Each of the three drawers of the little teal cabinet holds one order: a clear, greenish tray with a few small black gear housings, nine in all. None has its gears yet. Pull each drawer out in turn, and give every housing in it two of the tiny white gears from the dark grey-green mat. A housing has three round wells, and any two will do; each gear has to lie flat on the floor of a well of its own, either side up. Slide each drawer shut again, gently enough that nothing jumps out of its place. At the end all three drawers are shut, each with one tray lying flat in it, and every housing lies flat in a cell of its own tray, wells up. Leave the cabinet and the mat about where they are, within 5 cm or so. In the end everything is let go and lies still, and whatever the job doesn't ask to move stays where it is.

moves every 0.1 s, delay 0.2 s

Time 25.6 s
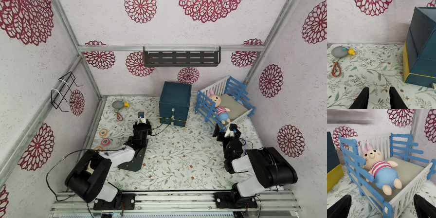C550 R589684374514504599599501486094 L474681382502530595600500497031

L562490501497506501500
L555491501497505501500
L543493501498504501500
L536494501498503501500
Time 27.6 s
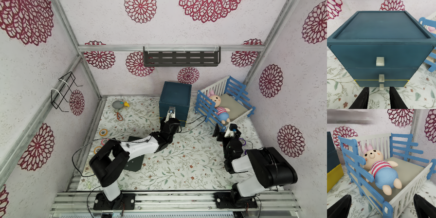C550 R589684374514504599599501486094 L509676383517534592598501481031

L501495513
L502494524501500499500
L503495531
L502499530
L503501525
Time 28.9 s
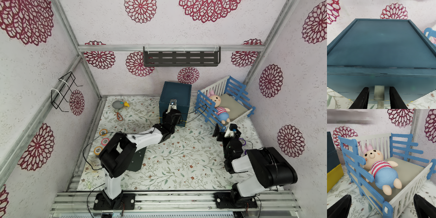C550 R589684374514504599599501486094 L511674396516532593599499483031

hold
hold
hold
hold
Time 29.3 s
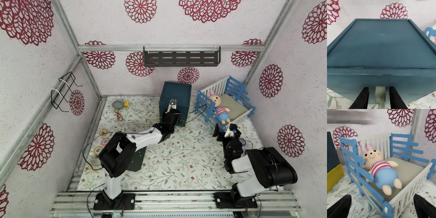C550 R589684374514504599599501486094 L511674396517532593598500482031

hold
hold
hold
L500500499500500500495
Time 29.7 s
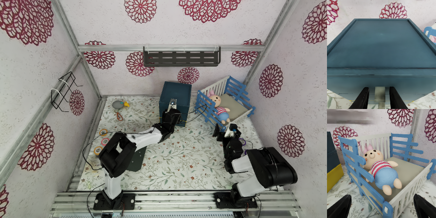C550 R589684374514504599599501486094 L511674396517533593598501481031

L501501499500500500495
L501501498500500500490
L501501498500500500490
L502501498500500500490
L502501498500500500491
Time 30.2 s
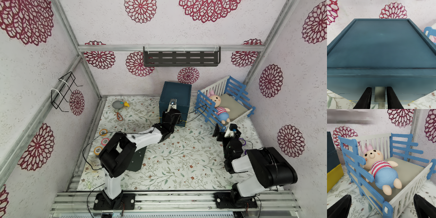C550 R589684374514504599599501486094 L511674396517533593598501481021

L501501498500500500492
L500501499500500500493
L499501495500500500495
L498501491500500500505
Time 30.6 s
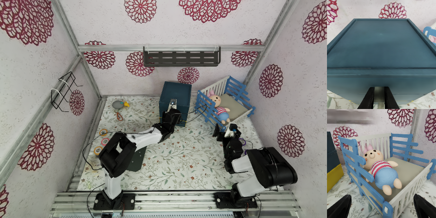C550 R589684374514504599599501486094 L512674396518533593598500481015

L496502483
L495502475498499500500
L493502466496499501500
L492503460494499502500
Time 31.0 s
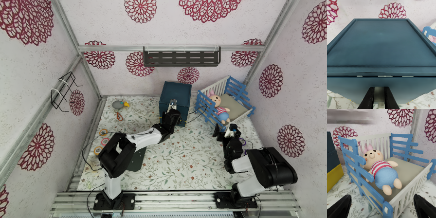C550 R589684374514504599599501486094 L511674395518532593598500481015

L490504453491500502500
L489504449490500503500
L488504447489500503500
L488504447489500504500
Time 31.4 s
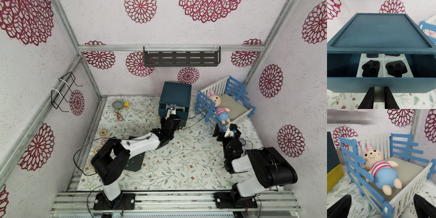C550 R589684374514504599599501486094 L510674384517536592598499482015

L488504449489500504500
L488504451490500503500
L488504456491501503500
L488503459492501503500
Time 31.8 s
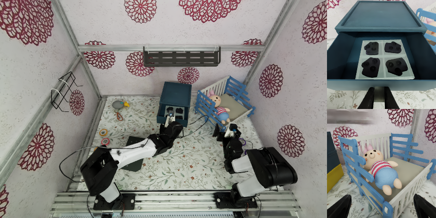C550 R589684374514504599599501486094 L508674370516545588598499482015

L490503466493501503500
L490503470493501502500
L492503476494501502500
L492503479495501502500
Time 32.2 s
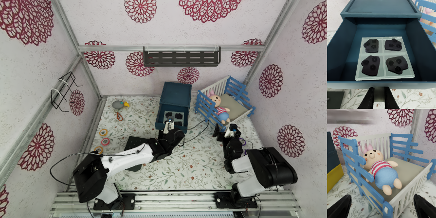C550 R589684374514504599599501486094 L506674360515551585598499482015

L493503485497501502500
L494502488497501502500
L494502491
L494502491
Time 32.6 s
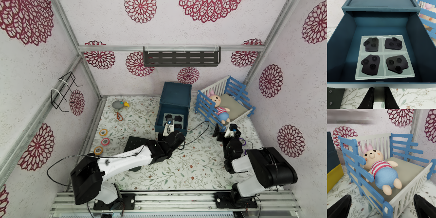C550 R589684374514504599599501486094 L505674356515553583598499482015

L495502492
L495502492
L495502493
L496502496
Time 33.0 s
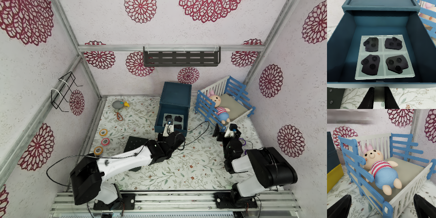C550 R589684374514504599599501486094 L505674355515554583598499482015

L497502498
L498502499
L498502500
L499502500
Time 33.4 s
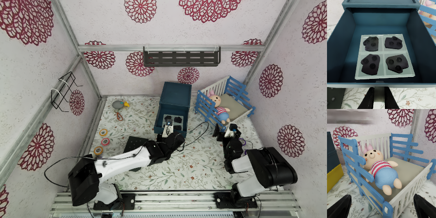C550 R589684374514504599599501486094 L505674354516555582598499482015

hold
hold
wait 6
L500501500500500501514
L500500500500500501511
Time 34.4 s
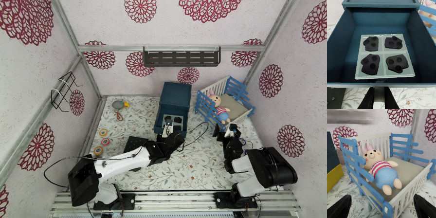C550 R589684374514504599599501486094 L504674354516555582598499482015

L501499500501499500507
L503496502501499497500
L504495502502499496500
L504495502501498496500
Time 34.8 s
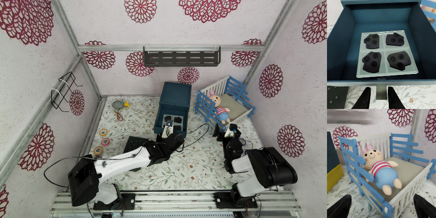C550 R589684374514504599599501486094 L503676353515556581598503480026

L502495496501498496500
L501494490501498496500
L499494485501499496500
L495494481500499497500
L490500486497502497500
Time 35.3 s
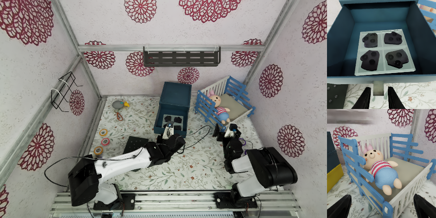C550 R589684374514504599599501486094 L504676351515556581598503479026

L487505491493506497500
L477512497489511496494
L471514500486516494494
L462510505489518492500
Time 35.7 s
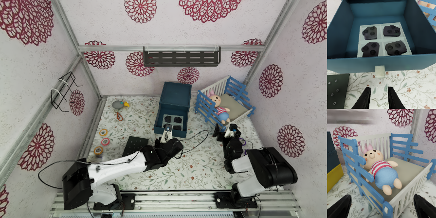C550 R589684374514504599599501486094 L501677347518559579597502476025

L460505508492521490500
L460504519497518494500
L461504527501516498500
L470515530500515504500
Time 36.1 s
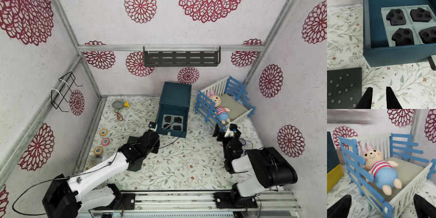C550 R589684374514504599599501486094 L481683350525567569595495470021

L474524530499515508500
L485536522495517510500
L491541515492517509500
L499538508492515506500
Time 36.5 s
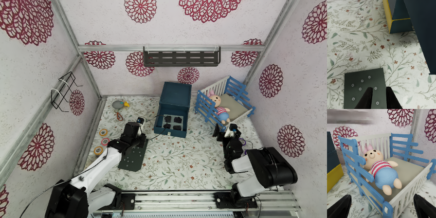C550 R589684374514504599599501486094 L464693360523575562593501464021

L502533505492511503500
L505522504495508501500
L506516504496505499500
L505511504498503498500
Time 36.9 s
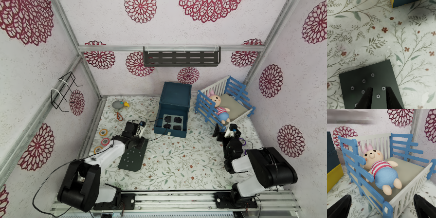C550 R589684374514504599599501486094 L462706360522584550589504454021

L504510504498501497500
L504507505498500497500
L503506504498500496500
L504502505500500496500
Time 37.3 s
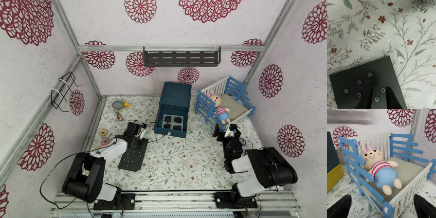C550 R589684374514504599599501486094 L462711359520587544588504452021

L504498506501500496500
L505497506502501496500
L505497505502501496500
L505497505501500496500
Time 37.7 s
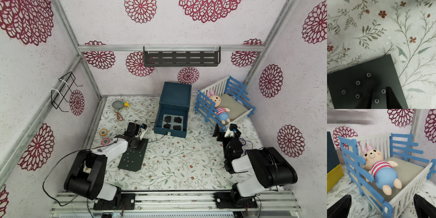C550 R589684374514504599599501486094 L461713359520588543588503452021

L505497505501500496500
L504497504501500496500
L503497504501500497500
L503497503
L502498502
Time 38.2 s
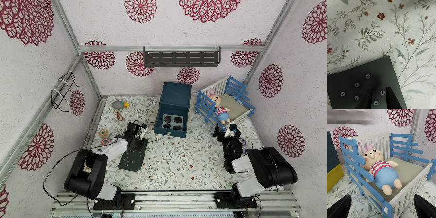C550 R589684374514504599599501486094 L462713359522587543588501452021

L501499502
L501499502
L500498501
L500498502
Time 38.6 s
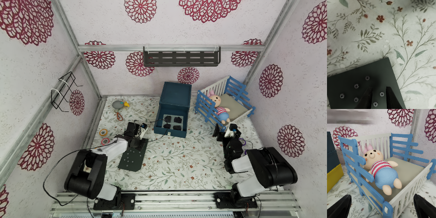C550 R589684374514504599599501486094 L462713360523587543587501451021

L500498502
L500498501
hold
hold
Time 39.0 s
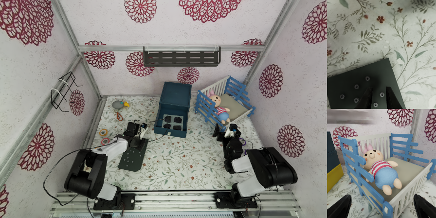C550 R589684374514504599599501486094 L463712360523587543587501451021

hold
L500500497
L499500495
L499505493499500500500
L498509490497500501500
L498510490497500501500
L498509490497500501500
L498509491497500501500
L498509491497500501500
L498510491497500501500
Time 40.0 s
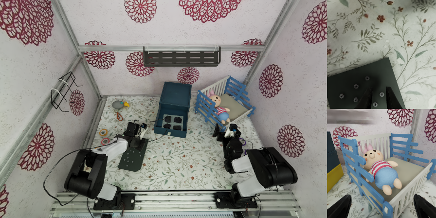C550 R589684374514504599599501486094 L462713360523587543588500452021

L498511491497500501500
L497511491496500502500
L498511491497501502500
L498511491497501502500
L498510492497501502500
L497512491496501502500
L497514490495501502500
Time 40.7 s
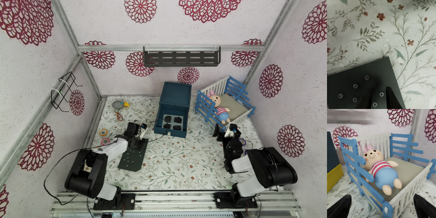C550 R589684374514504599599501486094 L462713359523588542588500452021

L497515490495501502500
L497515490495501502500
L498514490495501502500
L498512490496501502500
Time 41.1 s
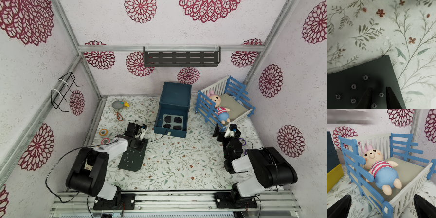C550 R589684374514504599599501486094 L462715359523589541588499452021

L498510491497501501500
L498509492497501501500
L498509491497501501500
L498509491497501501500
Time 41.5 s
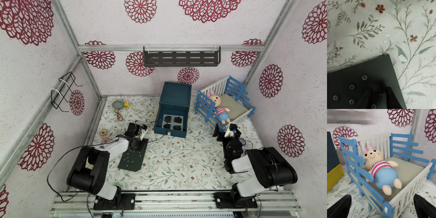C550 R589684374514504599599501486094 L462716358522589539588499452021

L498509491497501501500
L499507493
L500505495
L500502498
hold
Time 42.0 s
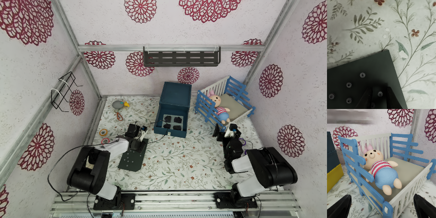C550 R589684374514504599599501486094 L462718357522590537588499452021

hold
hold
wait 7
L500501499500500500479
L500500500500500500479
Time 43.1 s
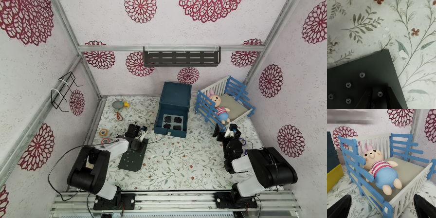C550 R589684374514504599599501486094 L462718357522590537588499452021

L500500500499500500494
L500500500499500500494
L501495502501500500494
L501489503503500499494
L502478506507500498494
L503468509511500497494
L504460516513498497494
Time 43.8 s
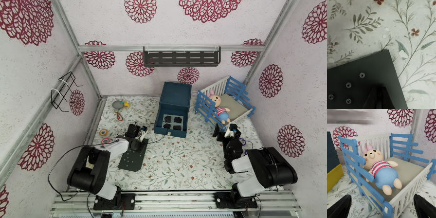C550 R589684374514504599599501486094 L462718357522590537588499452006

L503458521512496498494
L504454529509494498494
L505445537510491499494
L505433543511489499494
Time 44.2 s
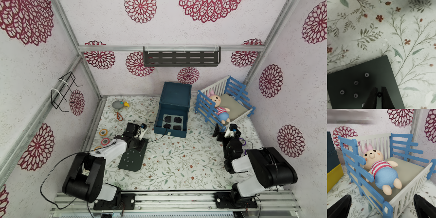C550 R589684374514504599599501486094 L463709360524586544588500452006

L504431540510487499494
L504432534508486499494
L504433529507486499494
L507434522505487498494
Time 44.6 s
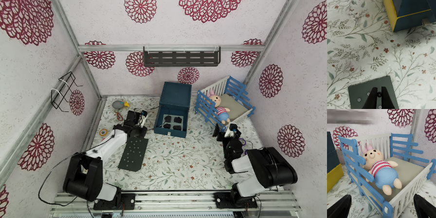C550 R589684374514504599599501486094 L466688374522580556591503460006

L509436518504488498494
L513439512503489497494
L516443508502490497494
L519449504501491496494
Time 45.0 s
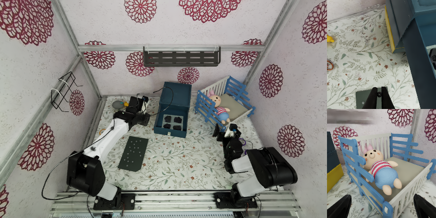C550 R589684374514504599599501486094 L470671381521576561594502466006

L520453501500491496494
L522461498499491496494
L523467496498491496494
L526482495496491497494
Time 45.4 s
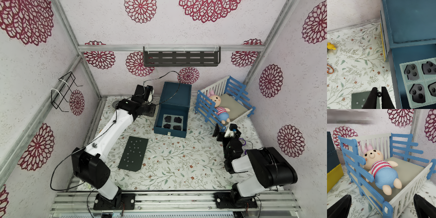C550 R589684374514504599599501486094 L479656383522575563595497470006

L528492494494491498494
L533511494492491500494
L536524495490491501494
L530535498490491504494
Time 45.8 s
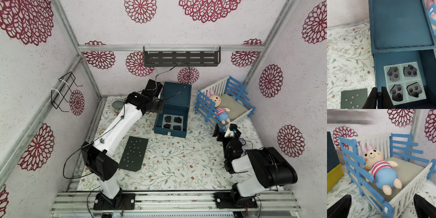C550 R589684374514504599599501486094 L491652381522578558596493473006

L523539503491491505494
L511535507494492506494
L504528510496493505494
L500516510499494504494
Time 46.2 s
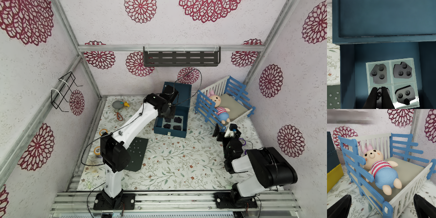C550 R589684374514504599599501486094 L503667379517587546597494477006

L499508509501496503494
L499499508503496502494
L499493507504497501494
L499491507504497501494
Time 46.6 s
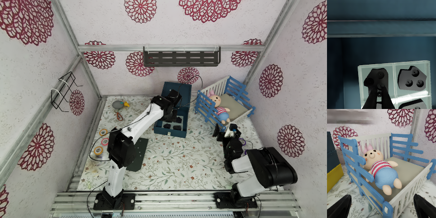C550 R589684374514504599599501486094 L504677380511591539598497479006

L499491507504497501494
L499491507504497501494
L499492506504497501494
L499492506504497501494
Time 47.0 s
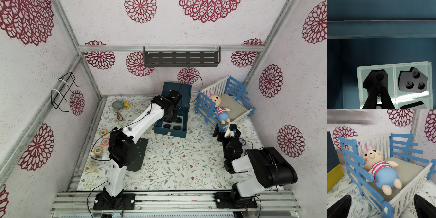C550 R589684374514504599599501486094 L504678380511591539598497480006

L499492506504497501494
L499492506504497501494
L500492505504497501494
L500494506504497501494
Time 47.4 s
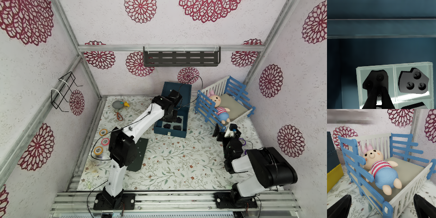C550 R589684374514504599599501486094 L504679380511592538598497480006

L500496506504497502494
L500497506504497502494
L500498506503498502494
L500498506503498501494
L500497506503498501494
L500497506503498501494
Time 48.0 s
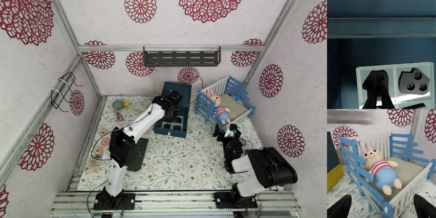C550 R589684374514504599599501486094 L504679381510592539598498480006

L500497506503498501494
L500497506503498501494
L500498505503498501494
L499498504502498501494
L500498503
L500498503
L499498501
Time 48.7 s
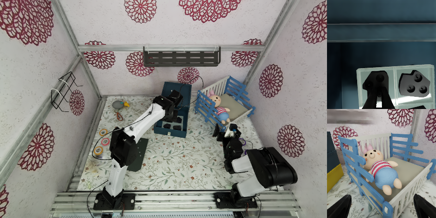C550 R589684374514504599599501486094 L504679381509591540598499481006

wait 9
L499486498503500498494
L498474497505500496494
L498470497506500495494
L498467497506500495494
L499476498505500496494
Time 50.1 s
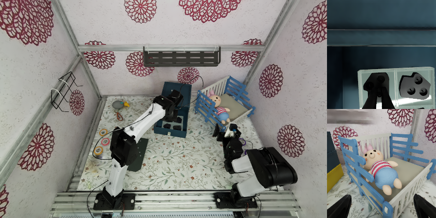C550 R589684374514504599599501486094 L504678382508591541598499482006

L501487500503500498494
L502498500500500500494
L502504501
L502504501
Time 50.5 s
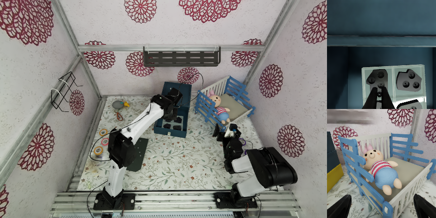C550 R589684374514504599599501486094 L504673382510589544598498482006

L502507501499500501494
L502507501
L502508501
L502507501
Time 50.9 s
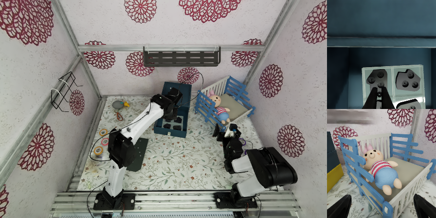C550 R589684374514504599599501486094 L504673382511589544598497482006

L502506501
L502506501
L502507501
L502507501499500501494
L502507501
L502510501498500502494
L502511501
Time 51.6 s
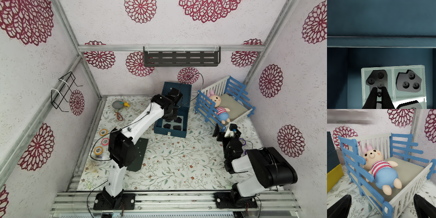C550 R589684374514504599599501486094 L504674382510589544598498482006

L502509501
L502506500
L501505500
L501504500
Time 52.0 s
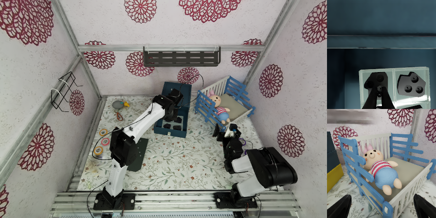C550 R589684374514504599599501486094 L505676382509590542598499482006

L502504500
L501505500
L501505500
L501505500
L501503500
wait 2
